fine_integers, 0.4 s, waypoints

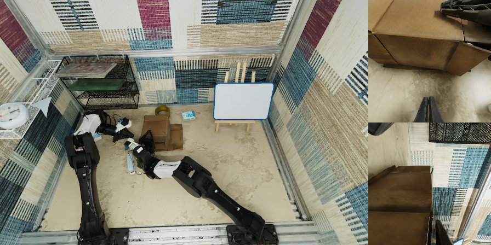R 465 146 91, 100 -5 -3, 3 1 100, 14. L 484 254 50, 6 -82 -58, -100 -7 0, 0. Camera -108 -48 901, 62 1 -79, -2 -100 -3
46528,14599,9062,12450,12020,11481,1445,48367,25377,4961,17159,-15911,8867,0

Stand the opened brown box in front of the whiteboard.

46560,14651,9236,12462,11982,11521,0,48354,25375,4969,17159,-15911,8865,0
